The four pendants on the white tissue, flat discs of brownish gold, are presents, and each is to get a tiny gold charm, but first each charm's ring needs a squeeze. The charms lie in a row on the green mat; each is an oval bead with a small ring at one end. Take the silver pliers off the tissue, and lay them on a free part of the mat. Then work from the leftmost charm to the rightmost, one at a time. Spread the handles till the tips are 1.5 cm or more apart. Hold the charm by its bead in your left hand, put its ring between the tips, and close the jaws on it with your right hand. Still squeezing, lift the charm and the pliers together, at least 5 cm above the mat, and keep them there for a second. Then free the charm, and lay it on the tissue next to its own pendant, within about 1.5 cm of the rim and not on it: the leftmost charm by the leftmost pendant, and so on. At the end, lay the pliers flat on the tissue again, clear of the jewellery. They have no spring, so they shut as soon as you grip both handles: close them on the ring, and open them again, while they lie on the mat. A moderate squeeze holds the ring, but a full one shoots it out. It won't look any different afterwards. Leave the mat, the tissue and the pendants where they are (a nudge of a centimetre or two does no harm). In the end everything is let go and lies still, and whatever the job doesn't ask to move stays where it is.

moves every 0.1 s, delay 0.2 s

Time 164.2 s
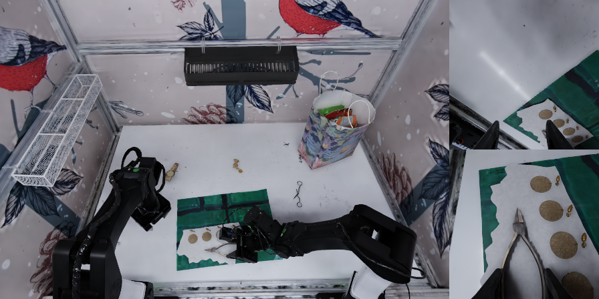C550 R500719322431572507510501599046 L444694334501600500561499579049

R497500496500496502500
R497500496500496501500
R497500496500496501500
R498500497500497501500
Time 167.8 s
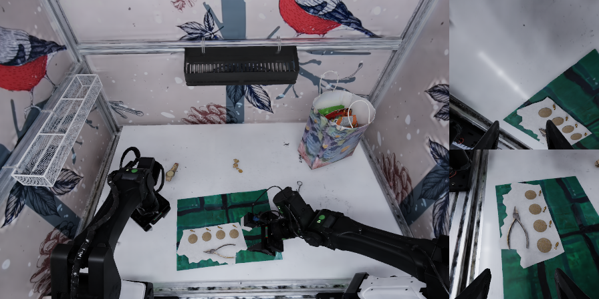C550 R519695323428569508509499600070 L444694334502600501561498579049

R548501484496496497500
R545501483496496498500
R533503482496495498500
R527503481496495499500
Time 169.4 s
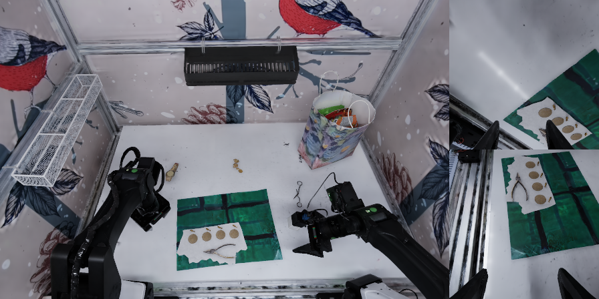C550 R548692321430571505507500600075 L444694334502600501561498579049

R501496493
R501496494
R500496494
R500496495
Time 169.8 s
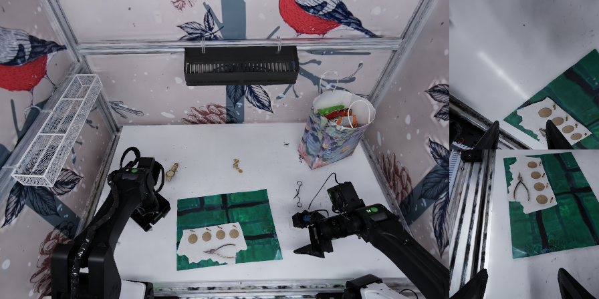C550 R548692320430571504506500600075 L444694334502600501561498579049

R500497497
R500499498
hold
hold
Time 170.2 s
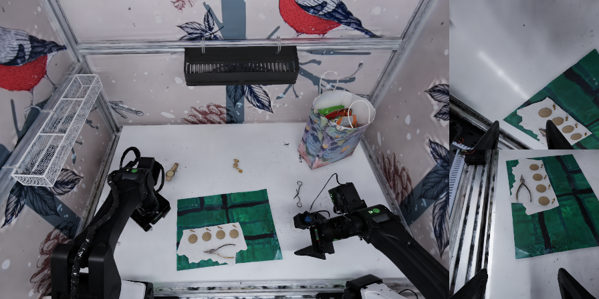C550 R548691319429570503506502600075 L444694334502600501561498579049

hold
hold
hold
hold
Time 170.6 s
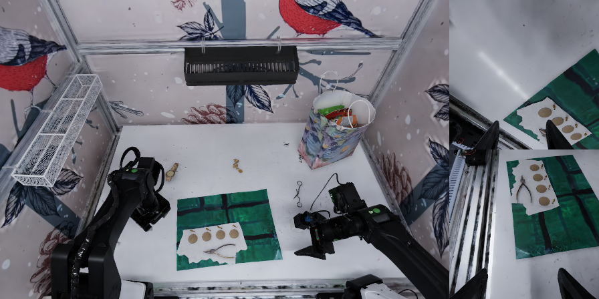C550 R548691319429570503506502600075 L444694334502600501561498579049

hold
hold
hold
hold
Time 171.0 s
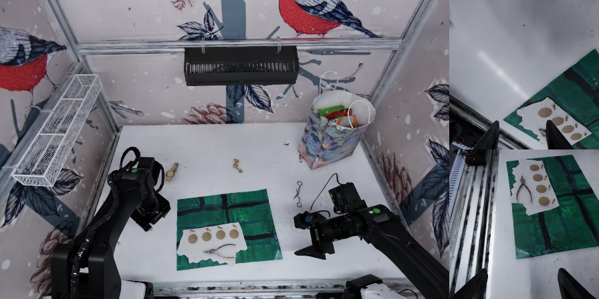C550 R548691319429570503506501600075 L444694334502600501561498579049

hold
hold
hold
hold
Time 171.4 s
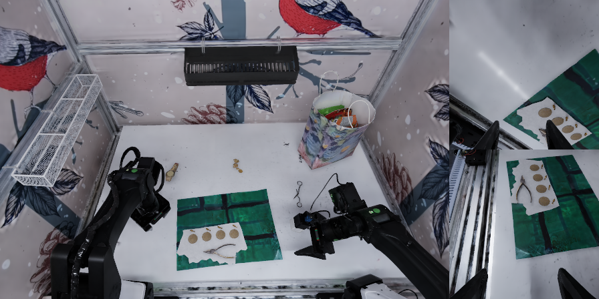C550 R548691319429570503506501600075 L444694334502600501561498579049

done
